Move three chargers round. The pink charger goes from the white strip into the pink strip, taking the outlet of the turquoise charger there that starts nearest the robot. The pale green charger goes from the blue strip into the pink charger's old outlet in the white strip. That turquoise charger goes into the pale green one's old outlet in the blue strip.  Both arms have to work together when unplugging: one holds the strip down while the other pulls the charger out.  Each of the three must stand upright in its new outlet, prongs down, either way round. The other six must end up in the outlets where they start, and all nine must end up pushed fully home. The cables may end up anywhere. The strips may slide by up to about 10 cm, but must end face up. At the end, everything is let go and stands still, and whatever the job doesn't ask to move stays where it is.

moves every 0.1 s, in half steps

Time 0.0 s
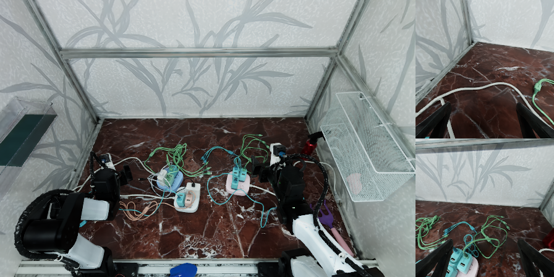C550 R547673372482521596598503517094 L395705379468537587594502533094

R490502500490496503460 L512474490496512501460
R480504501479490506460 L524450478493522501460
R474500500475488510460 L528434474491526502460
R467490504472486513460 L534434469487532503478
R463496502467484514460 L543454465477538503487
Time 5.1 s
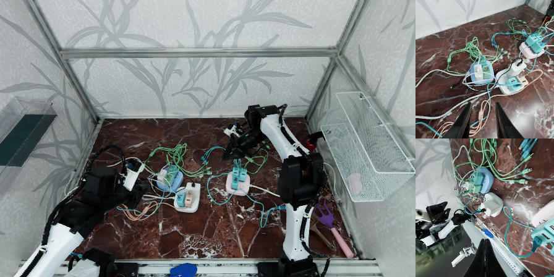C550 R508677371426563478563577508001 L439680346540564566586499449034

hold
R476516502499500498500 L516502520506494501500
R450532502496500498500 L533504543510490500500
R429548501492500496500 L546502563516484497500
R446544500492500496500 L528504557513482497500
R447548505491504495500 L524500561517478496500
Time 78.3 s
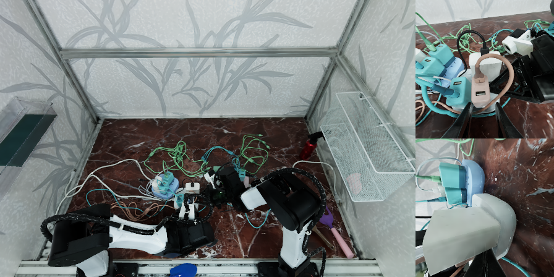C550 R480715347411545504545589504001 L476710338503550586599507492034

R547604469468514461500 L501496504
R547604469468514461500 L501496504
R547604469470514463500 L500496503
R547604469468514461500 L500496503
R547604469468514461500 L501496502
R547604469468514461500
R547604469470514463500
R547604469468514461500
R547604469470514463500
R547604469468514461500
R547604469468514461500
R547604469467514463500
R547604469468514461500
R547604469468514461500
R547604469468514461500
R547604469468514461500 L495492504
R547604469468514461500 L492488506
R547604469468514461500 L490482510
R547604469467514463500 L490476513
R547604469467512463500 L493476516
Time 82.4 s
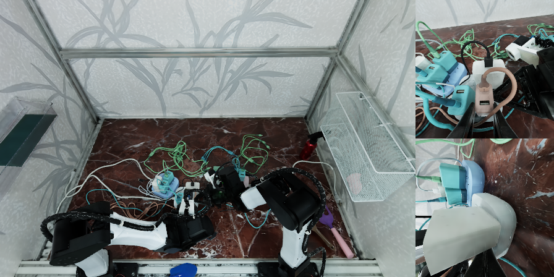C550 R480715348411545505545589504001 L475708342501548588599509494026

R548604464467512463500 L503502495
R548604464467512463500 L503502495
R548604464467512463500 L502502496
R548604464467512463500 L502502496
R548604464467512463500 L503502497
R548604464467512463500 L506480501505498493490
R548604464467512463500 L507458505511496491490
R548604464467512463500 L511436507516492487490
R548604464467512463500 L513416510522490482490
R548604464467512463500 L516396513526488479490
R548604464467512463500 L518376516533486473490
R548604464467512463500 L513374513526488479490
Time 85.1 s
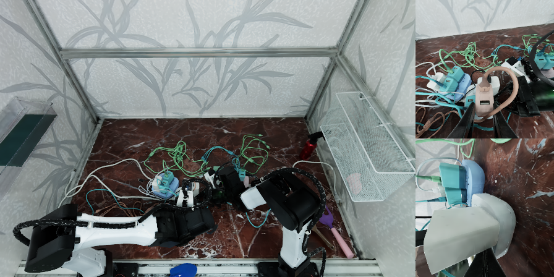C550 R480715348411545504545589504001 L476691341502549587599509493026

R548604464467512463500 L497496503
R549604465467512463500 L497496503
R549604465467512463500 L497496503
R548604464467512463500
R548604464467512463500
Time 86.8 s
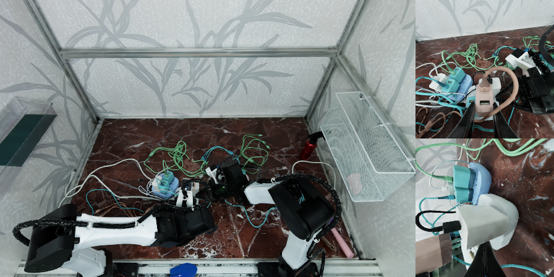C550 R483708350413549503549586512001 L475691342501548588599509494026

R551452492513464474500
R555468491512458470500
R555468494513456469500
R547472495513454469500
R546484496511454466500
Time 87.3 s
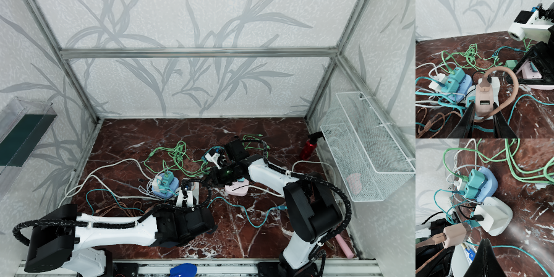C550 R490696355422562494556574537001 L475691342501548588599509494026

R547502501507456461500
R548510505506458459500
R549506506507458461500 L525506483500504500490
R548502508507458461500 L549508465500508497490
R542506497502468470500 L549508468502506499490
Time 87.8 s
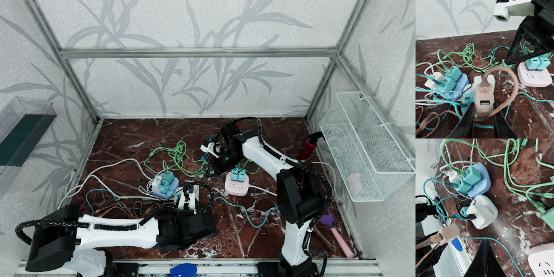C550 R494693363437577487556557560001 L479691339505547588599507491026

R542508497500470469500 L561514474503506500490
R543508499502470467500 L564518484504504502490
R535508502500476472500 L552516488
R535508505503474472500 L564516489503506500490
R537512504503470469500 L575514493505508496490
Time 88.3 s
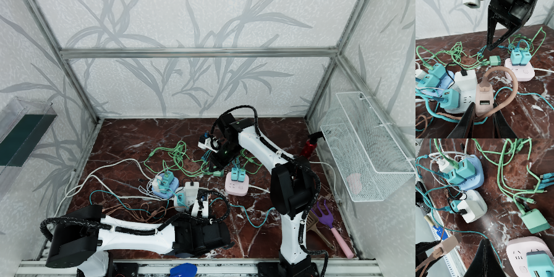C550 R497692367450586485552543574001 L490694335508547588599506487026

R531512500499476473500 L563512498505506496490
R527516501502472470500 L573516497504508499490
R528518500502470467500 L578516498506508501490
R526516497500476472500 L570512500504508502490
R523520497502472470500 L572516506506510501490
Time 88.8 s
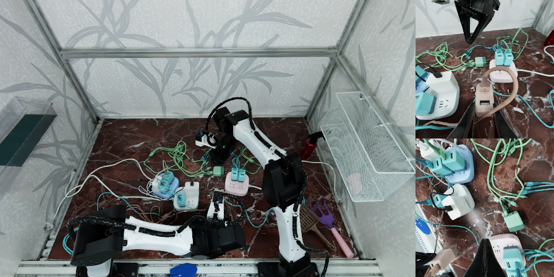C550 R500692373464592488545529585001 L503696335513544589599503484026

R526522497502470467500 L574516515506512501490
R522520498501474473500 L567514515504510502490
R523524499502472470500 L565514535503512500490
R526526500503470466500 L560510554503514500490
R522522498501476473500 L548510549502512499490
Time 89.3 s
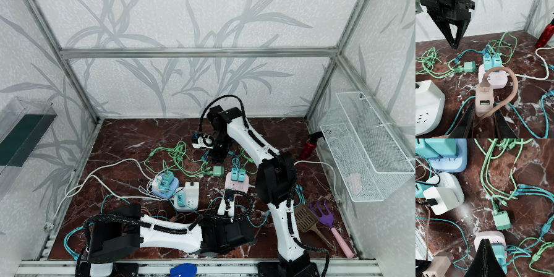C550 R501694377478597492533515593001 L512697341517541590598503480026

R520524496501474473500 L545512556500512500490
R523524497500476472500 L545512549499516498490
R521522501503476472500 L548512549499516498490
R519520495498482476500 L539512538499514498490
R521518491497484477500 L538512534499512498490
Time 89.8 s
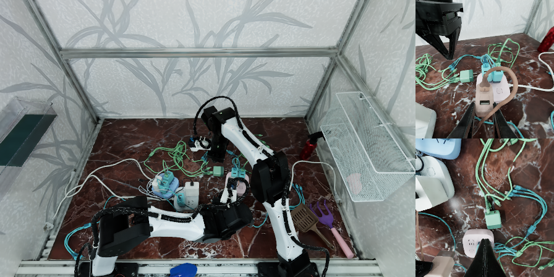C550 R502697380489599497522505598001 L515698350519539590597504478026

R519516492496486480500 L537512527497512500490
R519518492495488481500 L536514528496512498490
R517518489495488481500 L530516527496510498490
R514518489493490482500 L527516524496510498490
R516516487495490484500 L528516521497510500490
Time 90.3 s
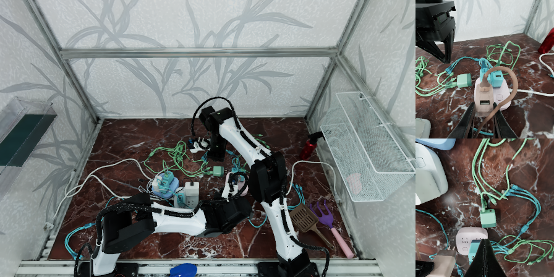C550 R502697382494600501515500599001 L517699355520540590597504476026

R516516487495492484500 L529514520497510497490
R516516487495492484500 L528514521497510497490
R514516489493494485500 L528512518497508497490
R513516487493494488500 L527510514497508497490
R511514486491496489500 L526510507497508497490
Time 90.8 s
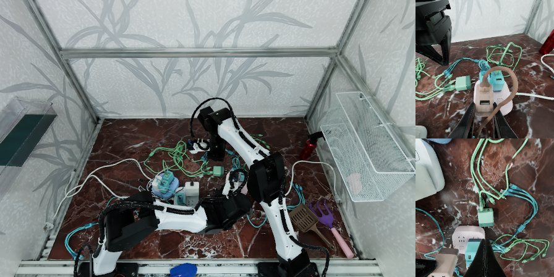C550 R503698383497600502511498599001 L517699357521540590597503476026

R513514484491498489500 L524510504497510497490
R513514484490498490500 L522510505497508500490
R512514483490500490500 L522512505497508500490
R510512484491500492500 L519510505497506500490
R507506487492500494500 L513508503
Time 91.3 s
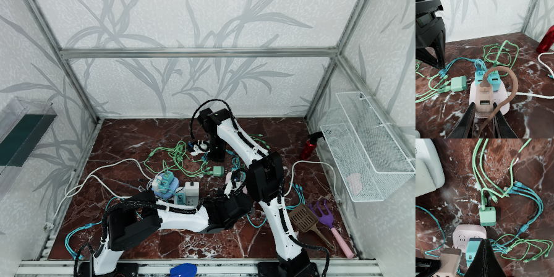C550 R504699381501600499510501599001 L520701358523541588596503473026

R505502491 L506502501
R503500495
R503500497
hold
hold
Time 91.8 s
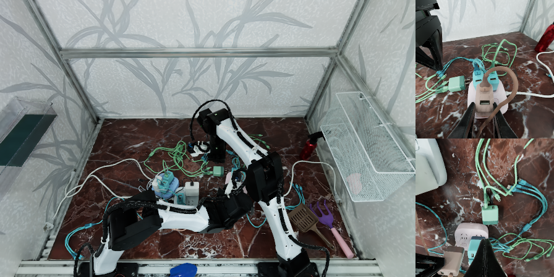C550 R504699380502600498510502599001 L520701358524541588596503472026

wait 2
L499500506
L499504508502498499490
L499508514502496499490
L499512514
L499516511
L500514510
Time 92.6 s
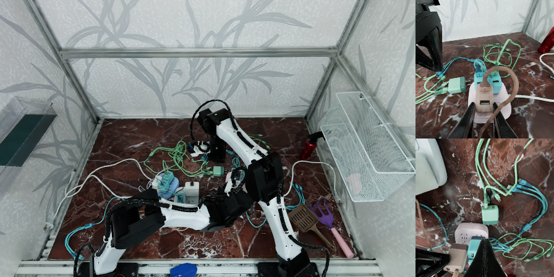C550 R504699380502600498510502599001 L520702360523540589597502474026

L502514506
L502516506
L501518504
L501520504
L500516503
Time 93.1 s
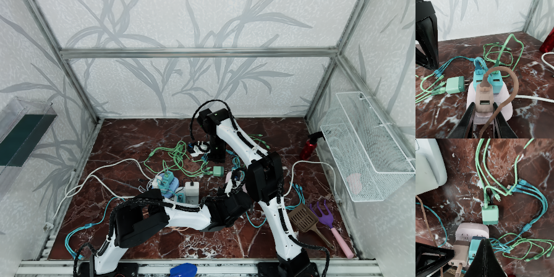C550 R504699380502600498510502599001 L520705361523540589597502474026

L500518503
L498522501
L497524500
L496524498
L496524498
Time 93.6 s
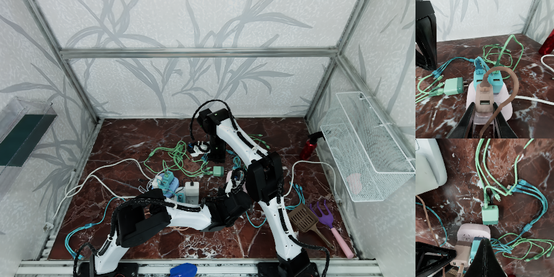C550 R504699380502600498510502599001 L521705362523538589597500474026

L495524497497500505490
L495524497495500507490
L495524497495500507490
L495522497495500507490
L495520497497500505490
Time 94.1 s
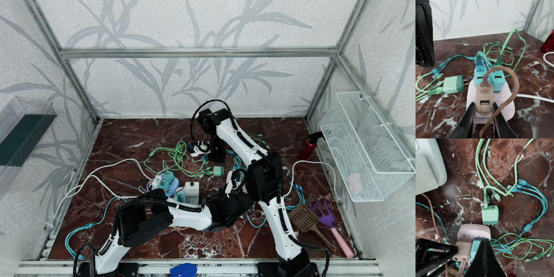C550 R504699380502600498510502599001 L521707362523539589597501475026

L496506495
L495506497
L492526494494502508490
L487546490490504516490
L483566488486506521490
L480586485484506528490
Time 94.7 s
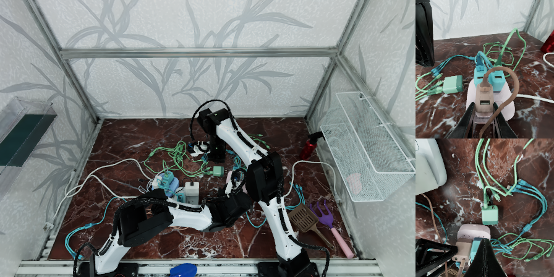C550 R504699380502600498510502599001 L521707362523539589597501475026

L478604482481508534490
L472622479476510540490
L470616478478510539490
L470610478479510538490
L468610477478510536490
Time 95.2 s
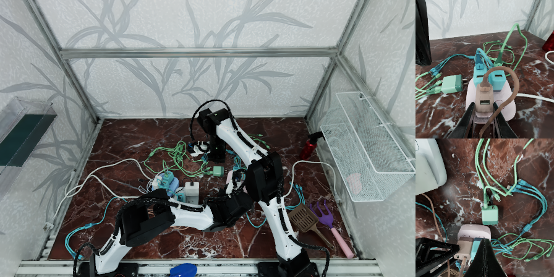C550 R504699380502600498510502599001 L521708362522540589597502475026

L468610477478510536490
L476580483485508525490
L483552488490504516490
L489524493495502507490
L496496498502500499490
L497498497
L497500497
L497500497
L497500497
L497500497
L497500497
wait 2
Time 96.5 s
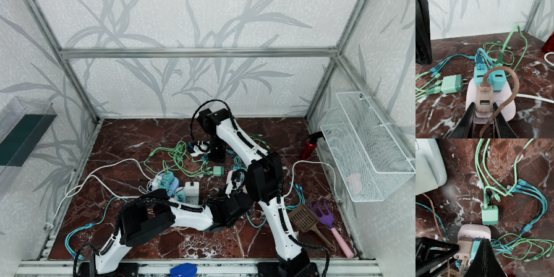C550 R504699380502600498510502599001 L521708362522539589597500475026

hold
hold
R500500500500500500540 L499500498498500501516
R500500500500500500540 L500500500500500500516
R500500500500500500540 L498500491500500500514
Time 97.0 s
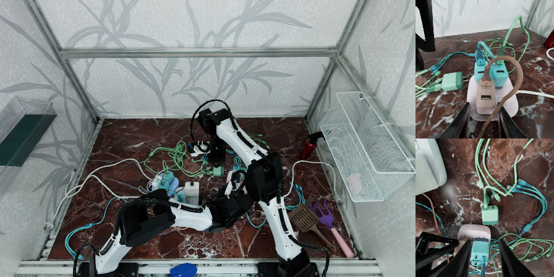C550 R504699380502600498510502599045 L520711362522541588597503474040

R500500500500500500521 L501488486503498495500
R500500500500500500512 L499476464505498491500
L494468448505496491500
L489448429507494487500
L486428426509492482500
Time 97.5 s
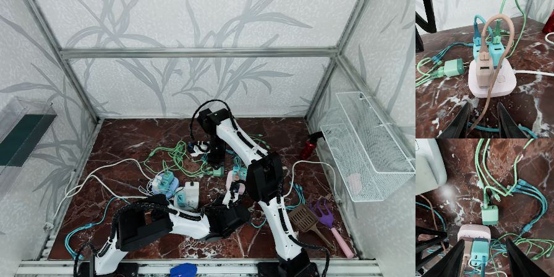C550 R504699380502600498510502599060 L518713351523545586595507471040

L480420434509488482500
R500514503505500493500 L467414447507484484500
R499528506509498485500 L458412454506482485500
R501534507514498479500 L452414460506482488500
R499534514518498478500 L440422461505482491500
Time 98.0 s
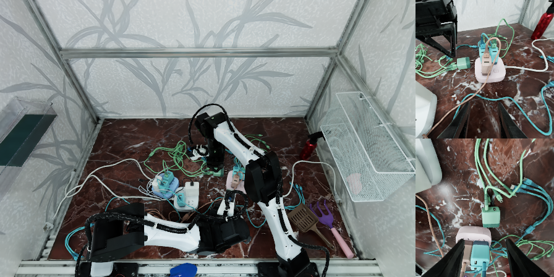C550 R504704380508600499509500600060 L512701339524545586596503472040

R501536517521498475500 L432434460504484492500
R504536520521500475500 L423446462503484495500
R506536523521500472500 L418460466502484496500
R505538525521500472500 L415472471503484495500
R506544521520500471500 L413482475503484495500
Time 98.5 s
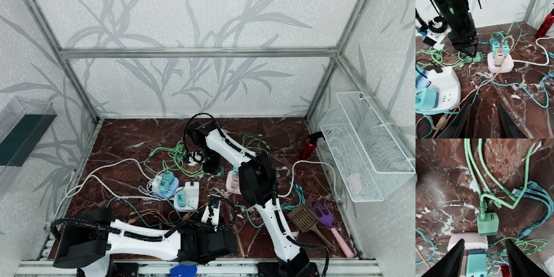C550 R503711381520597509506490599060 L498696330521548585597504475040

R510544518515500477500 L411486477503484495500
R513540516511502486500 L417486477505484493500
R512532518509502492500 L422486481506484492500
R510522515508502494500 L444484489508486491500
R507514515507502496500 L453490497508488491500
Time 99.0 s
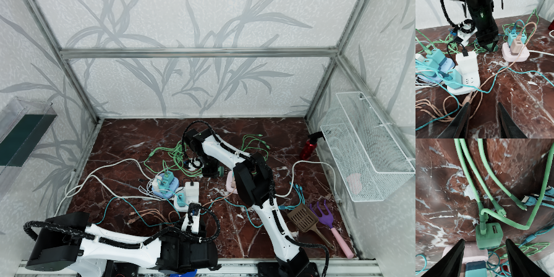C550 R503718382526596512504486599060 L483698324516552584598504478040

R507514512506502495500 L462492500508488491500
R508516509505502493500 L464494501509490492500
R508512509505502493500 L473490501509490492500
R509514508503502495500 L480488504509492492500
R509514505503502495500 L485486504511492491500
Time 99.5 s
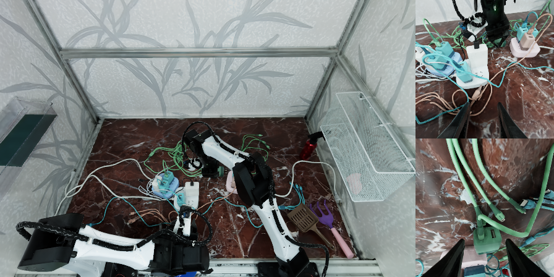C550 R503719382525596513504485599060 L476702323514553584598504481040

R509514505502502493500 L485486504511494491500
R508510506503502495500 L487486503511494491500
R508508506503502495500 L488484504511494491500
R508508506503502495500 L494482505510494490500
R509508505503502495500 L497480505511494491500
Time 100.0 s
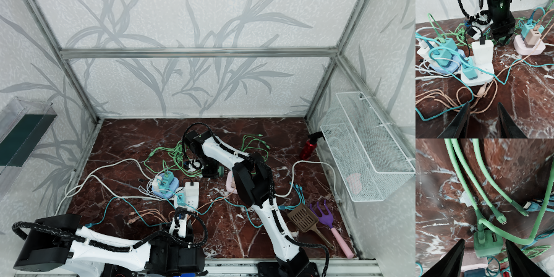C550 R503720382525596513504485599060 L473703322513554583598504482040

R509508505503502495500 L502478506511494491500
R509506505502502493500 L505478506511494491500
R508502506503502495500 L504478507511494491500
R508502506503502495500 L504478507509496492500
R508502506 L505480506511496494500
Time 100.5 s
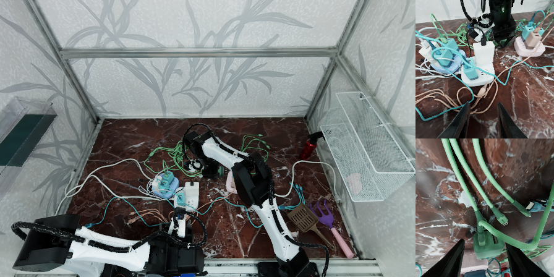C550 R504721382527595513505485599060 L472703322513552584598503483040

R505500506 L504482505509496495500
R503500503 L505486503506498495500
L505490503
R500496503 L506494501
R500496503 L506496501
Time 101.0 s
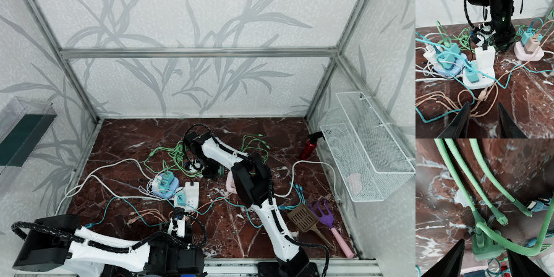C550 R504722383528595514505484599060 L472701323513549586599502484040

R498496501 L506496501
R498496501 L506498501
R498496501
R498496501
hold
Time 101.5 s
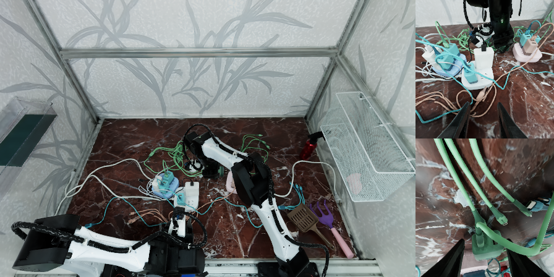C550 R504722383528595514505484599060 L473700323513549586599501484040

hold
hold
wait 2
R500498500500498500460
R500498503500498500460
R500494503500500500460
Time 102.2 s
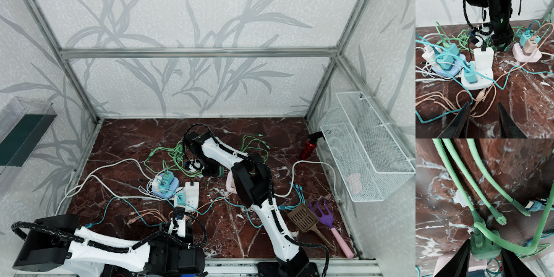C550 R504721383528595514505484599042 L473700323514549586599501484040

R500490503500500500460
R497468497494500508460
R495450491485498517460
R492424484477498529490
R487404475473498537490
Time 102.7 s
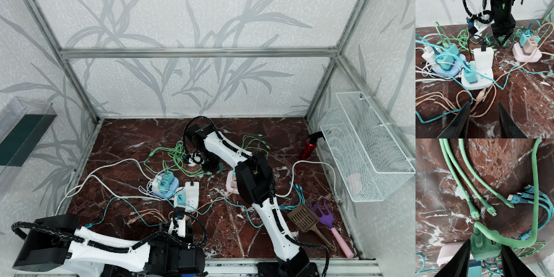C550 R503714385520597511508487599042 L473700323514549586599501484040

R490426472477496529490
R492452468482494520490
R495474468488494510490
R493476475491494508490
R493476482495494507490
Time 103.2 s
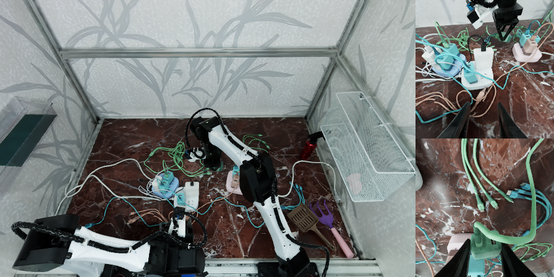C550 R503709383512599503509496600042 L473700323514549586599501484040

R494476487498494507490
R494478492501496507490
R496480495
R499488496
R502500496
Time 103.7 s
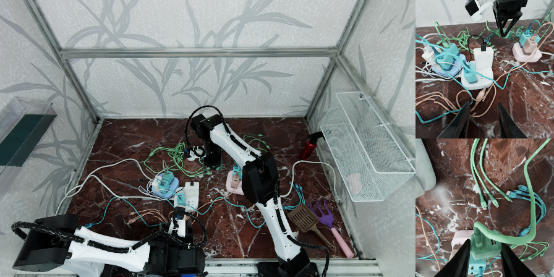C550 R502705381508600503507496600042 L473700323514549586599501484040

R500510497
R500510500
R498508501
R500508503
R498508501
R500508503
R500506503
R500506503
R498506501
R500506500
R500506500
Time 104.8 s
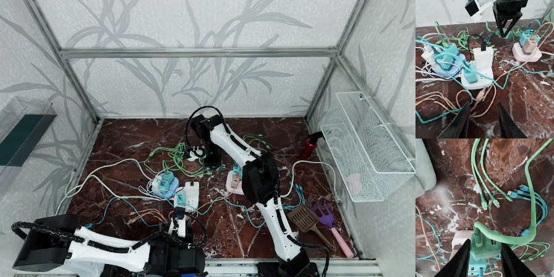C550 R502705381509600503507496600042 L473701323514549586599501484040

R503506500
hold
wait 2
R494486492500500513490
R487468484501500530490
R481444477503500544490
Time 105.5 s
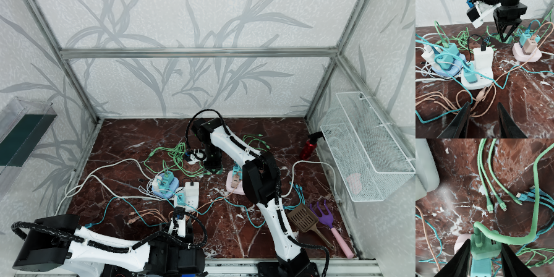C550 R502708378505600498507501600042 L473701323514549586599501484040

R473408483510502556490
R464394488518502563490
R461404480516500564490
R459424469513498564490
R458434467512498565490
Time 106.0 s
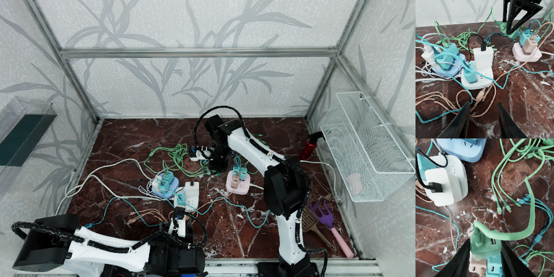C550 R500697370475597501510501600042 L473701323514549586599501484040

R457436463513498567490
R456430461514500568490
R454428460516500570490
R453426461517502571490
R450428464515502573490
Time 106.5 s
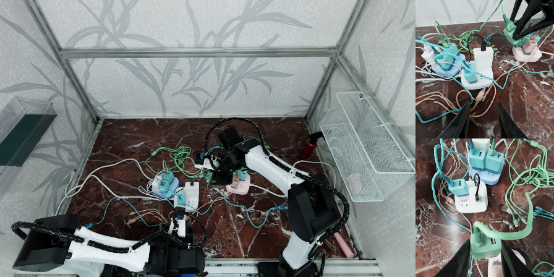C550 R498694357446584504511503599042 L473701323514549586599501484040

R447430463515500573490
R441434466515500573490
R438436465515500573490
R431440466518500573490
R425442465519498574490
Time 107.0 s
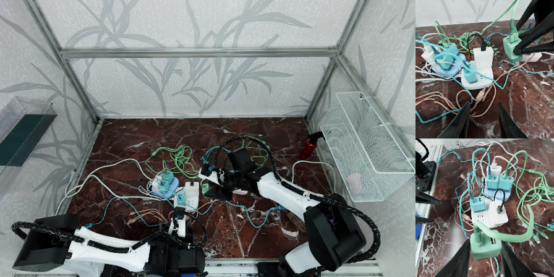C550 R492695346423563507514506599042 L473701323514549586599501484040

R424450474520498572490
R431452489520498566490
R439448501522498559490
R448452512521498548490
R457456514520496538490
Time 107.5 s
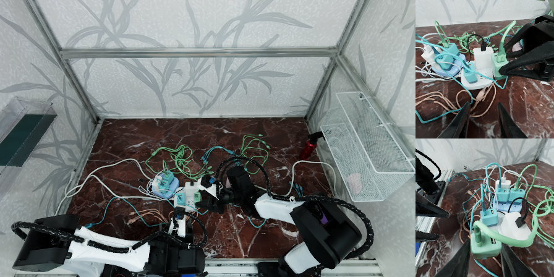C550 R484700341410543510515508599042 L473701323514549586599501484040

R466458515518496532490
R473462511517496527490
R477470506515496524490
R478472505515494521490
R480474504514494520490
